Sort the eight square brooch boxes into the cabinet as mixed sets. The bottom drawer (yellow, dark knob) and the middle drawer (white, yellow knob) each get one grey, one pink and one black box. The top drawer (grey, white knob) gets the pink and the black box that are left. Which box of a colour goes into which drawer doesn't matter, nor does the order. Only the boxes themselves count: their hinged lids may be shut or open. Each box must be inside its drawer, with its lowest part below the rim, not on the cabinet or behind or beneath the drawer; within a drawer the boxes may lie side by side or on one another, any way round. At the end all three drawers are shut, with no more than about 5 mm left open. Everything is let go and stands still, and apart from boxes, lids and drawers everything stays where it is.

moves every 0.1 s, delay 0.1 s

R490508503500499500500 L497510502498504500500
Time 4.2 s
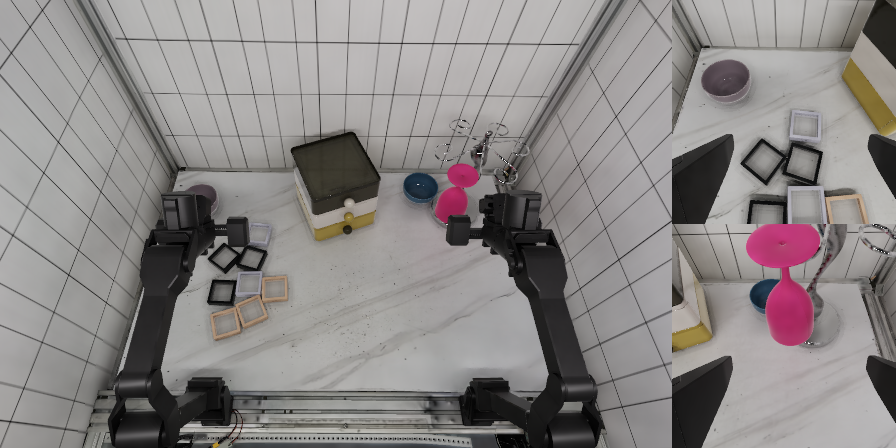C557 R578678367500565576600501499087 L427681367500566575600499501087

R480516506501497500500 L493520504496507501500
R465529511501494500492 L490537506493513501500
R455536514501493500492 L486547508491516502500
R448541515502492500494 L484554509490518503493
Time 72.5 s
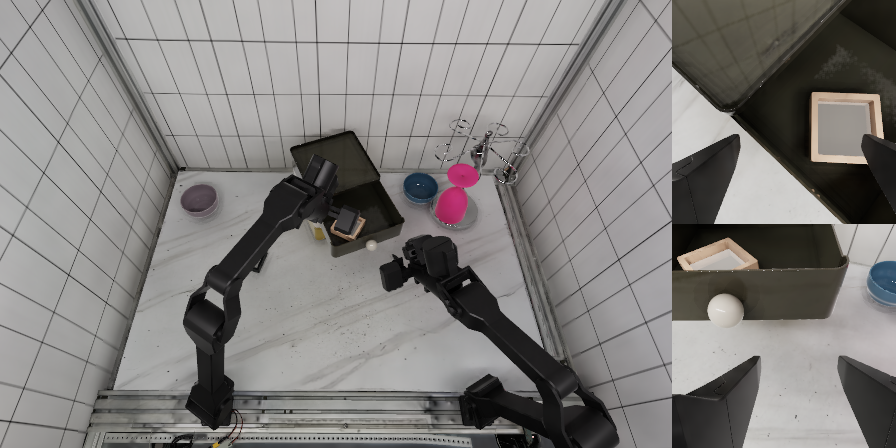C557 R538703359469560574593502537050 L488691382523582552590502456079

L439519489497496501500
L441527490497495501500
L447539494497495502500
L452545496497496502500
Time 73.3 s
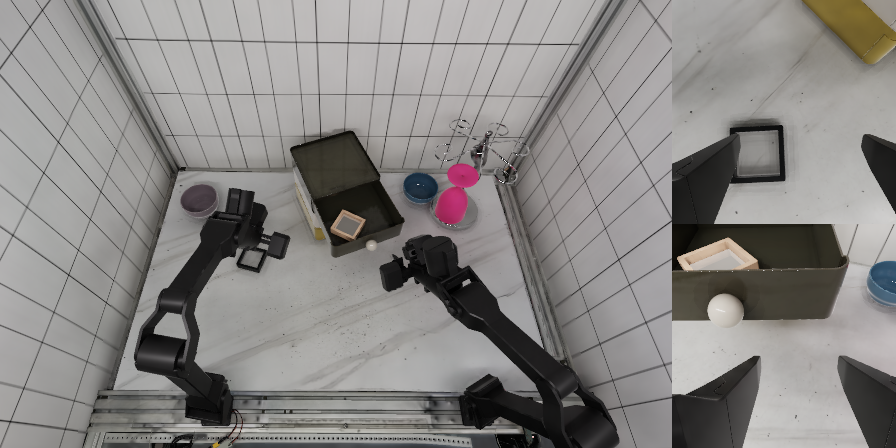C557 R538703359469560574593502537050 L445719377514587548595502468079

L470539498497497501500
L480527499499498501500
L491513500
L497505500
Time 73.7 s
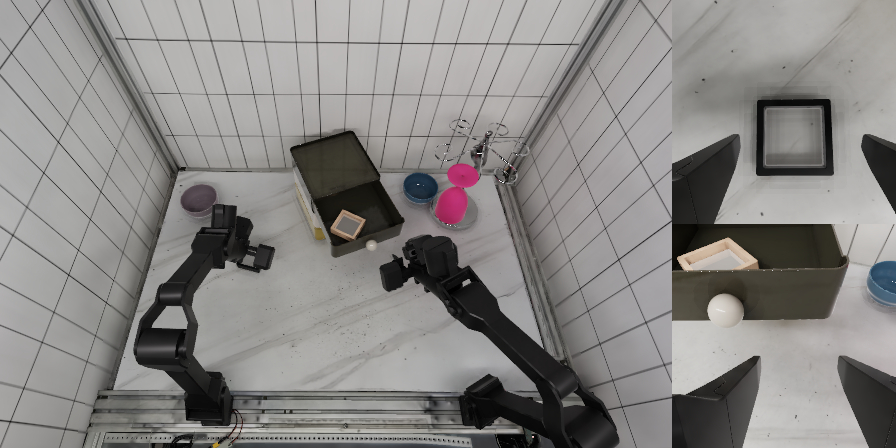C557 R538703359469560574593502537050 L435732376511588546596502472079

hold
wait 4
L500509500
L500517500
L501524500
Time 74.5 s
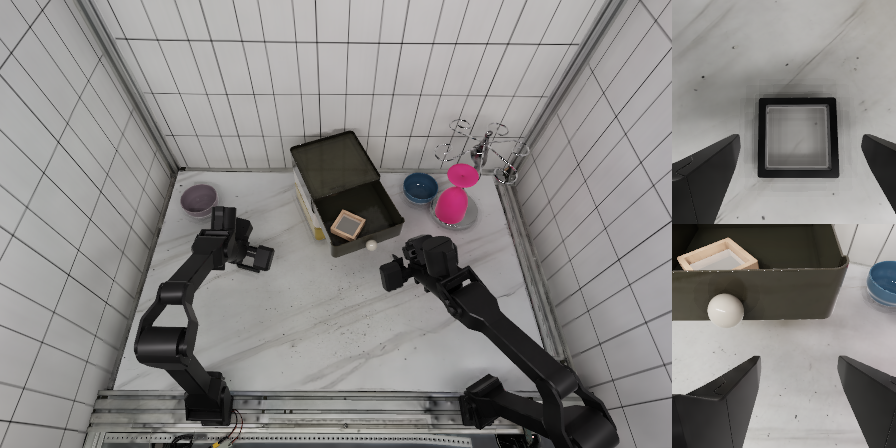C557 R538703359469560574593502537050 L434735376511588546596502472079

L501525501
L500523500
L499518500
L500510499499500500483
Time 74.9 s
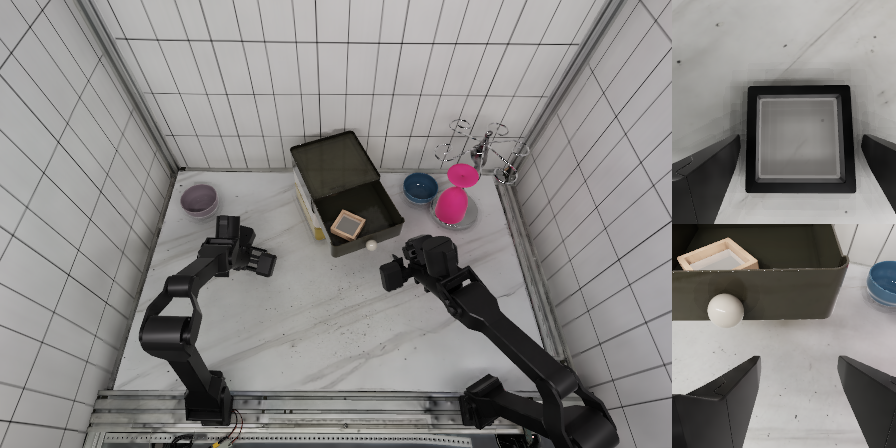C557 R538703359469560574593502537050 L435744376511588546596502472079

L501504500499500500483
L500501500500500500492
L501500500500500500495
L500501499500500500495
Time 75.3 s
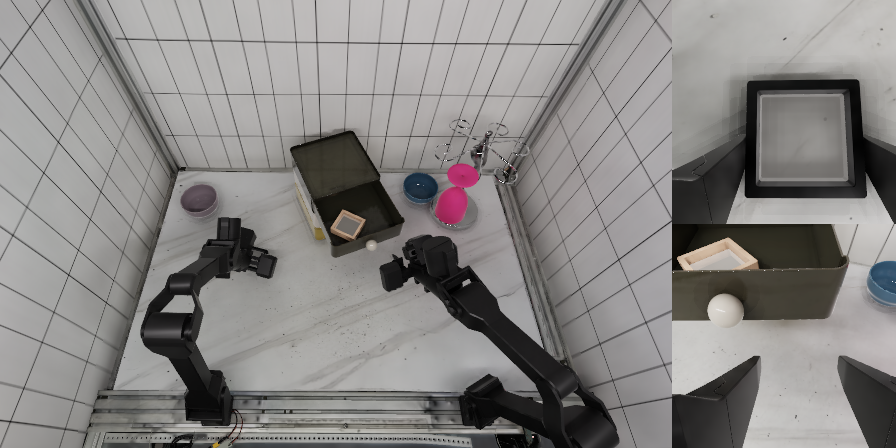C557 R538703359469560574593502537050 L435746376511588546596502472067

L500499500500500500495
L500501499500500500505
hold
hold
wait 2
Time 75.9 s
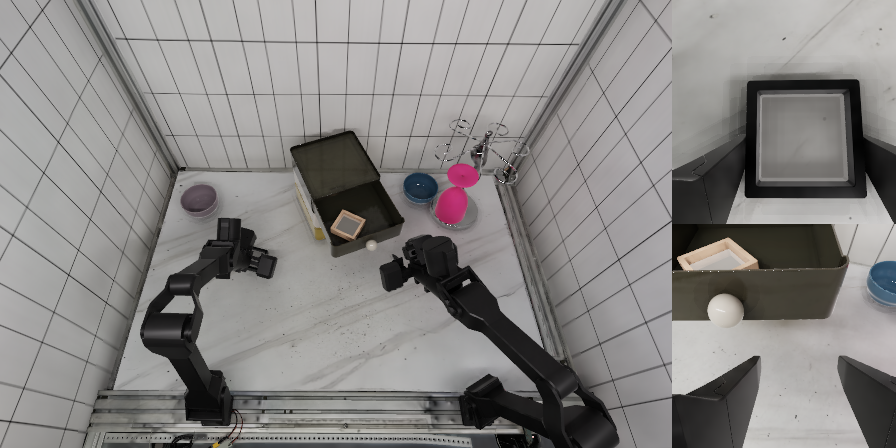C557 R538703359469560574593502537050 L435746376511588546596502472067

L500487500
L500475500
L509458500501501499500
L520447500501503499500
L529442499502503499500
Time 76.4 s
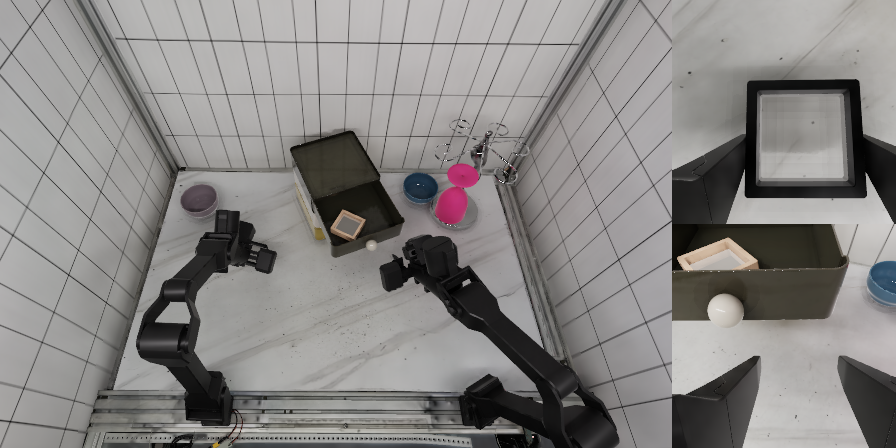C557 R538703359469560574593502537050 L437734376512588546596502471067

L533443498502503500500
L535443499503504499500
L536442499503505499500
L538445499502504499500
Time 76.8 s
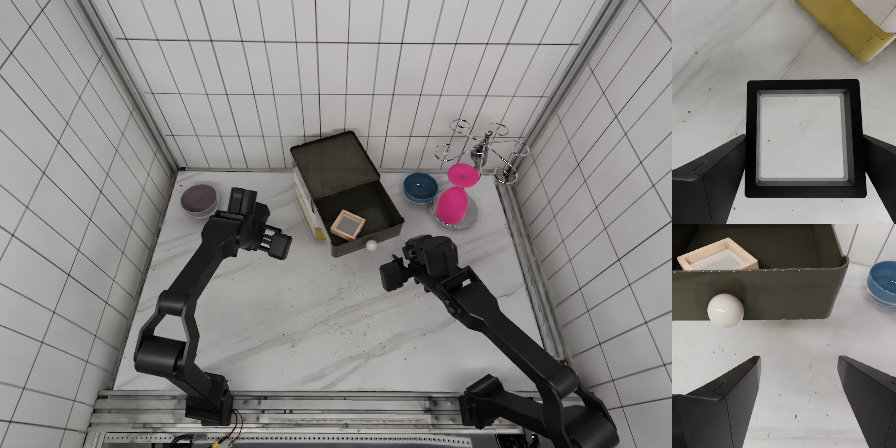C557 R538703359469560574593502537050 L450712376515587548594502465067

L541447499502504499500
L548456501502504499500
L553463504502505499500
L560477507502505499500
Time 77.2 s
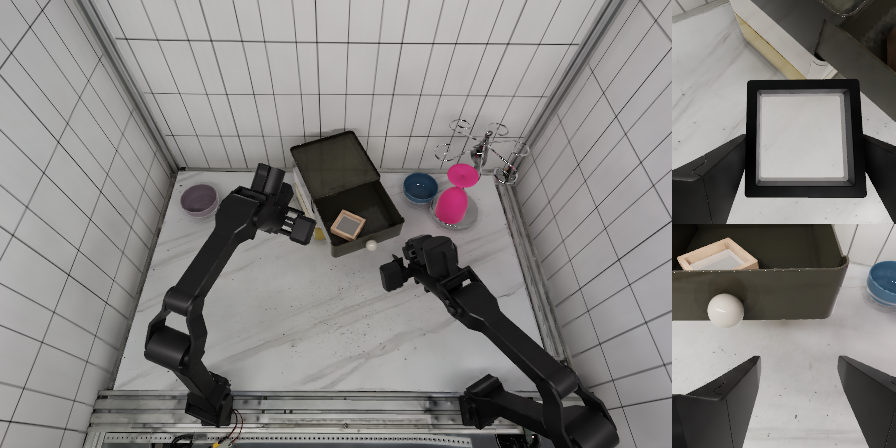C557 R538703359469560574593502537050 L468693376519585549591502460067

L562486509503504498500
L563496510502504498500
L561501510502504499500
L546502508502503499500
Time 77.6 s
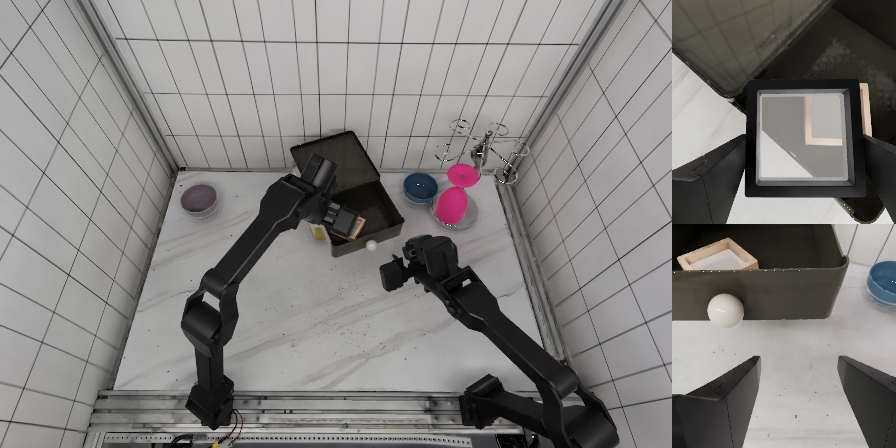C557 R538703359469560574593502537050 L493688380524583550589502454067

L532502506
L514500504
L504499502
hold
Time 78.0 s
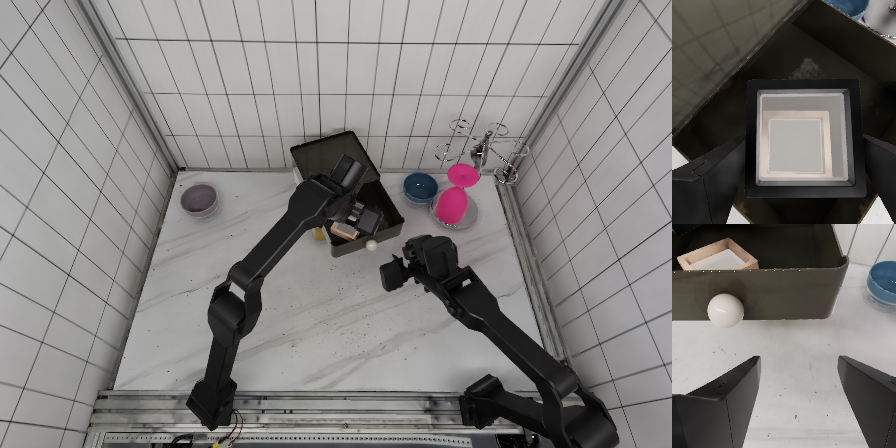C557 R538703359469560574593502537050 L504690381525583550588502452067

hold
hold
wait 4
L500514500496500502500
L501528500492501504500
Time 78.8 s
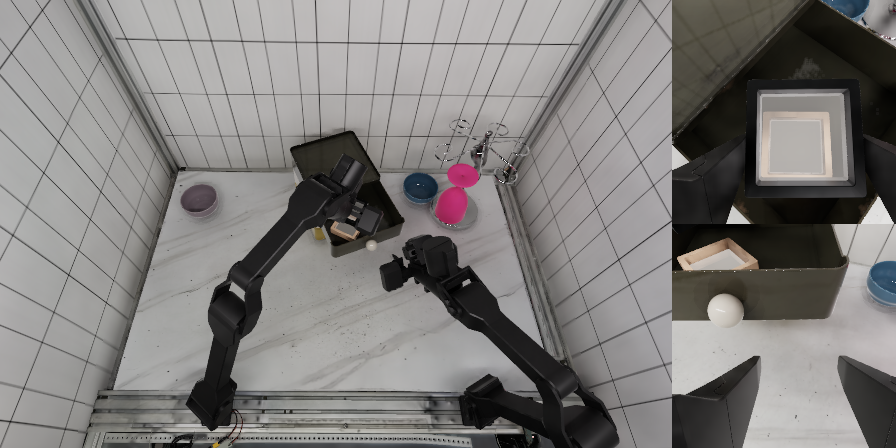C557 R538703359469560574593502537050 L504690381525583550588502452067

L501533500492500504500
L501529500495500502500
L501515500498500501514
L501505500500500500513
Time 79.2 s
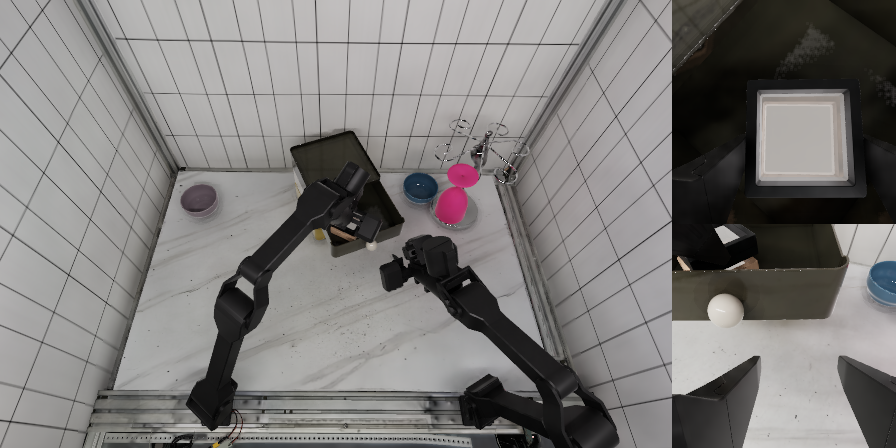C557 R538703359469560574593502537050 L504702381521588543588502452069

L501498500501500500509
L500500499
hold
hold
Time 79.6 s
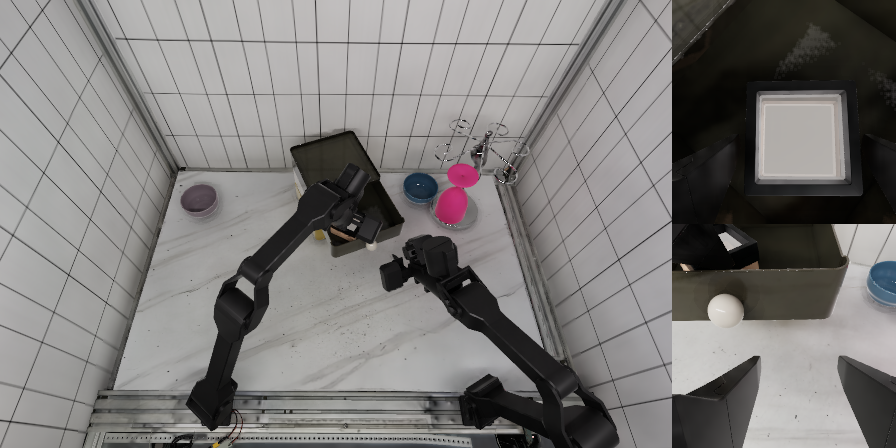C557 R538703359469560574593502537050 L504702381521588543588503452079

hold
hold
L499489499502500498500
L498478498504500497500
R488500501 L482472487503500498500
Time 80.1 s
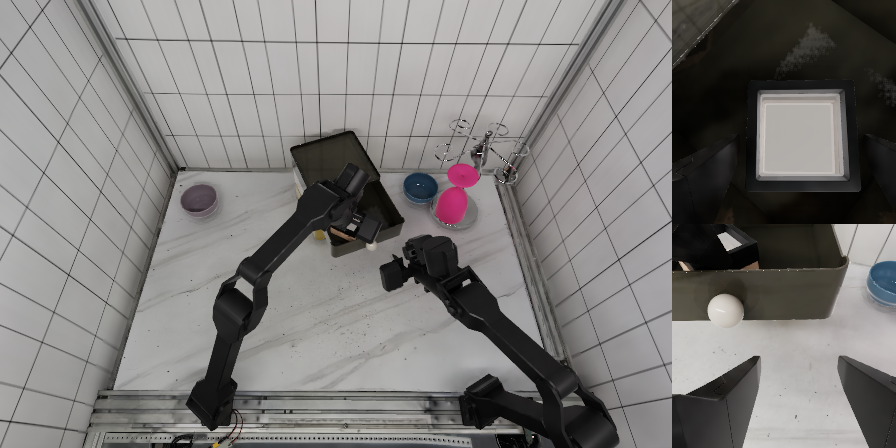C557 R538703359469560574593502537050 L504700381522587544588503452079

R475499502499500499500 L467473477
R463499506498500499500 L455481468
R457499510497500500500 L451488464499500501500
R464499516 L450494463497501502500
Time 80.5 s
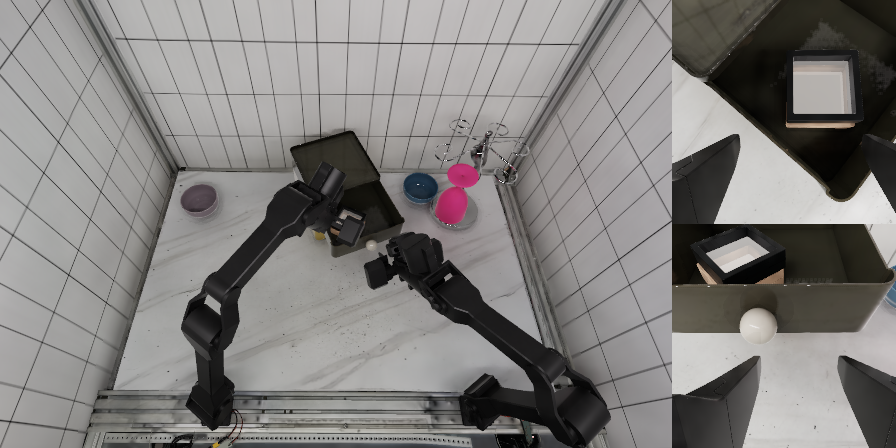C557 R527703361470561573593501537050 L490690372522586546588502453079

R475498521 L453494465497501502500
R485498525 L464497473498500502507
R489499526 L475500481499500501507
R487498532501499500500 L488500491
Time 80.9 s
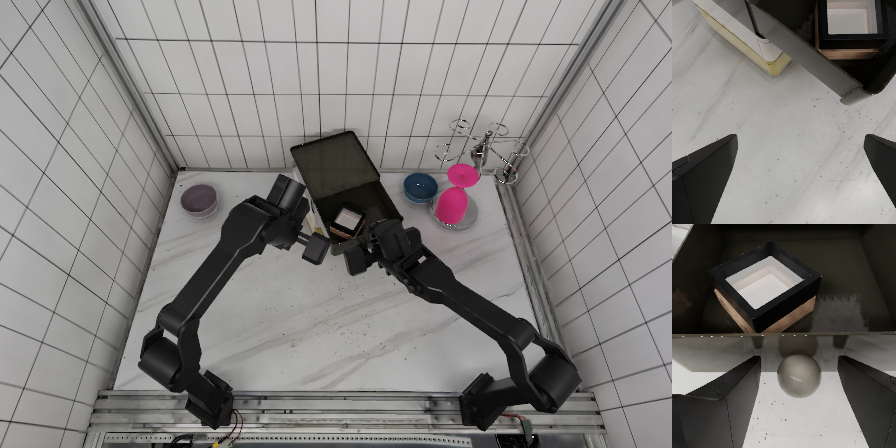C557 R518703369470563572593502537050 L474687360521588543588503452084

R484498539502499500500 L495500497
R483498542
R482498541502500501500
R484496536
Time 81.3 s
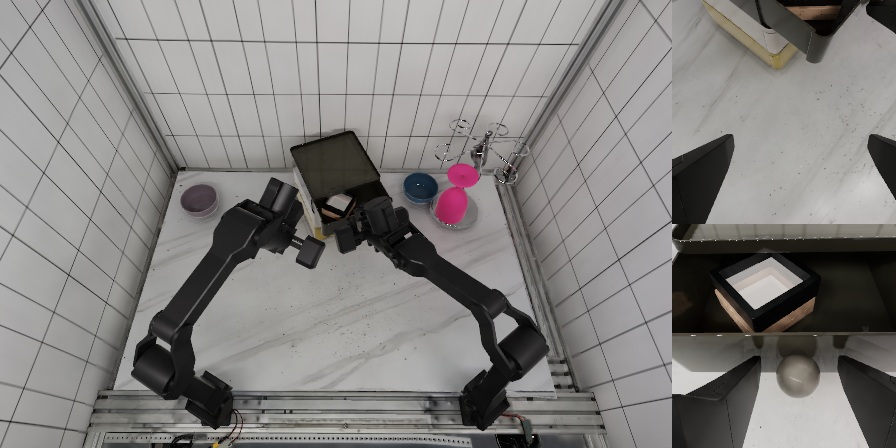C557 R512703385470561573593502537050 L471687358521588543588503452086

R486498532
R489498526
R490498522501500500500
R493498516
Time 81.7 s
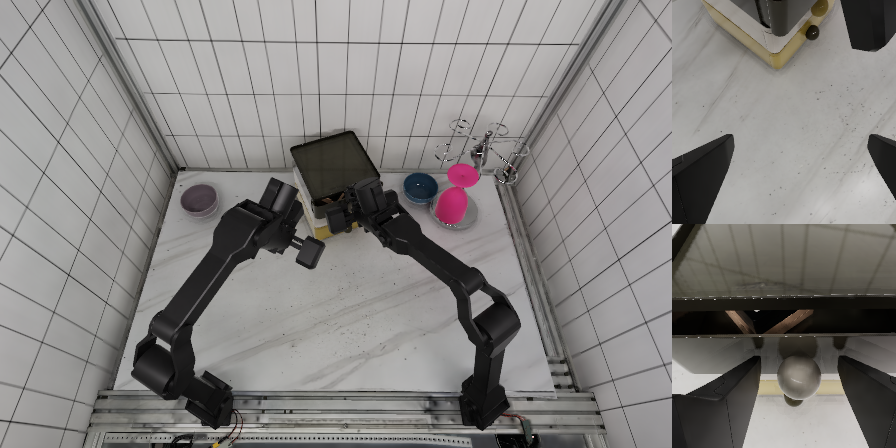C557 R507703397469560574593502537050 L471687358521588543588503452086

R495500512
R497500506
R499501502
hold
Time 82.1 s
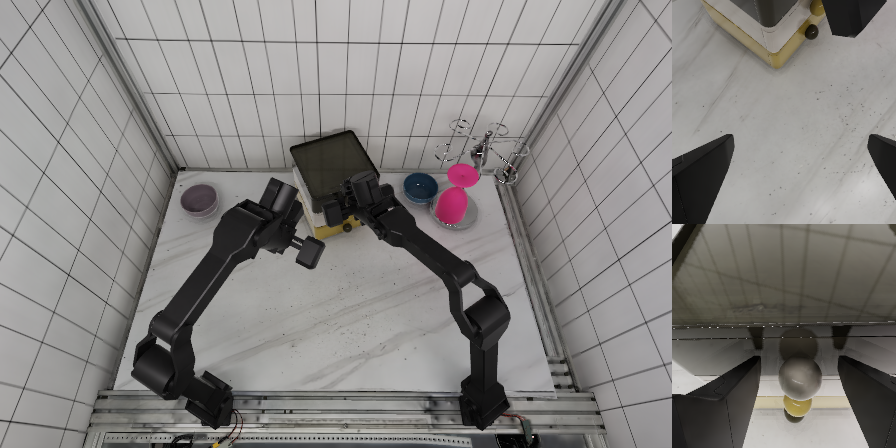C557 R505703401470560574593502537050 L471687358521588543588503452086

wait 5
R504498487
R509496476
R516493459500500500525
R522490448500500500525
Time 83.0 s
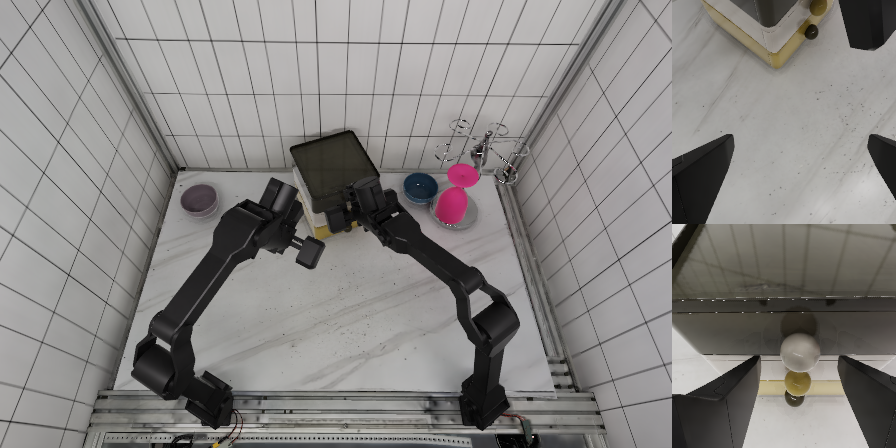C557 R508702394469560574593502538056 L471687358521588543588503452086

R519491455500500500524
R514494468500500500508
R507497484500501500506
R503499495
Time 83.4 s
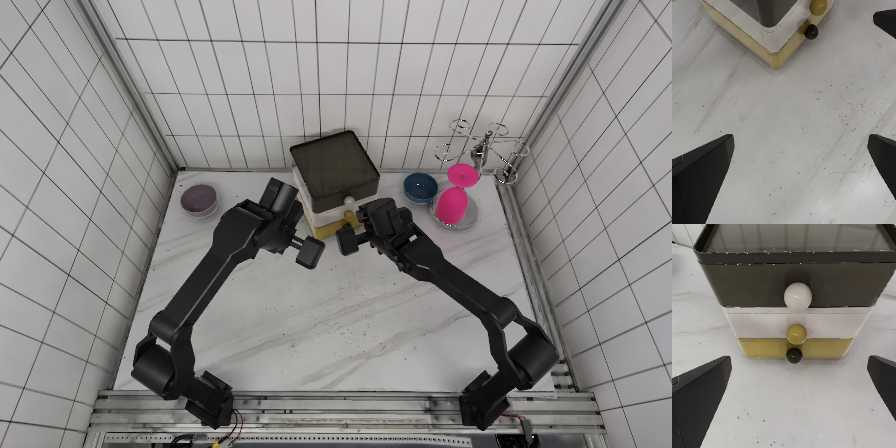C557 R514698379469560574592502538087 L471687358521588543588503452086

hold
hold
hold
hold
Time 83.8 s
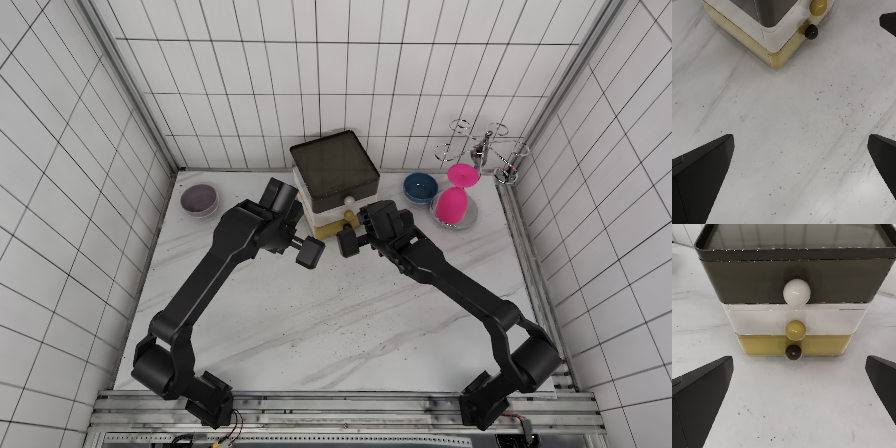C557 R514698378469560574593502537086 L471687358521588543588503452086

hold
hold
hold
hold
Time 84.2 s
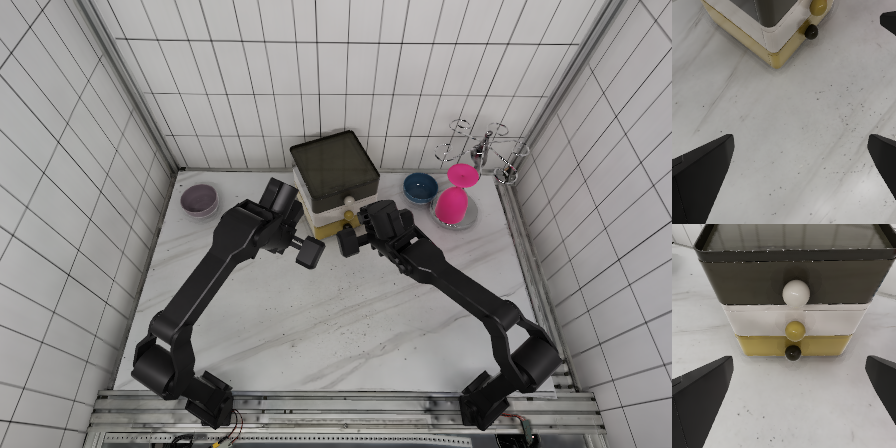C557 R514698378469560574593501537086 L471687358521588543588503452086

hold
hold
hold
hold
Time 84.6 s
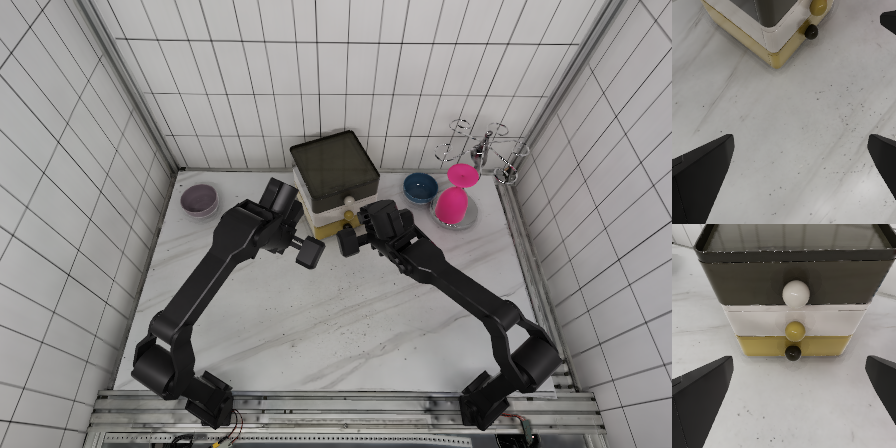C557 R514698378469560574593502537086 L471687358521588543588503452086

hold
hold
hold
hold
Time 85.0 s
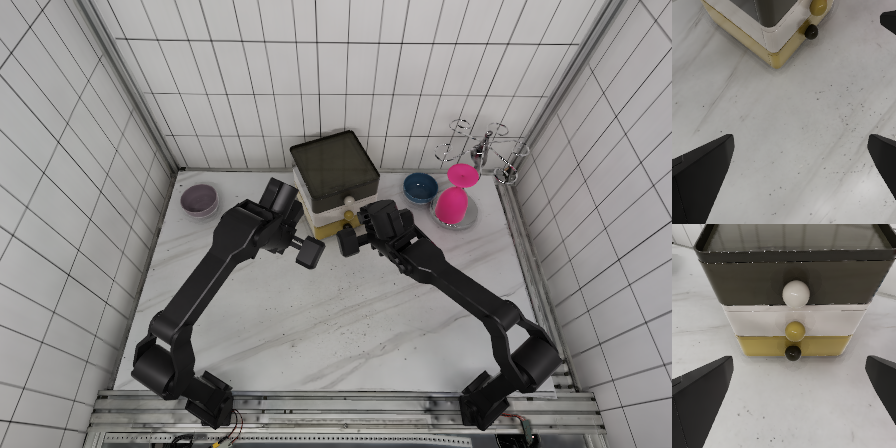C557 R514698378469560574593502537086 L471687358521588543588503452086

done
